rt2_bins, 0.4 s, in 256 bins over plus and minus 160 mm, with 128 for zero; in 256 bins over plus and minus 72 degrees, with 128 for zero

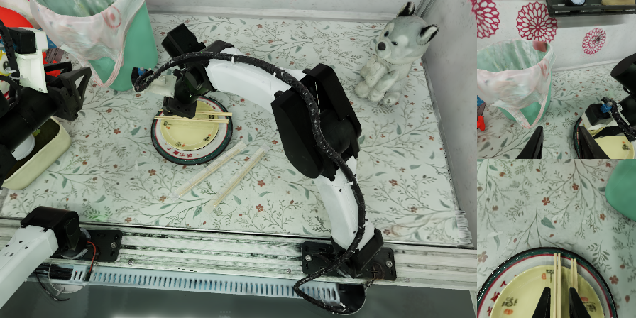R 323 127 95, 5 60 -80, 100 -1 6, 17. L 266 250 282, 93 -26 -26, -27 -96 -1, 36. Camera -98 -76 717, 43 3 -90, 6 -100 -1

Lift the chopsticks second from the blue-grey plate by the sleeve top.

0 118 93 146 115 147 91 209 128 128 128 128 128 128 156
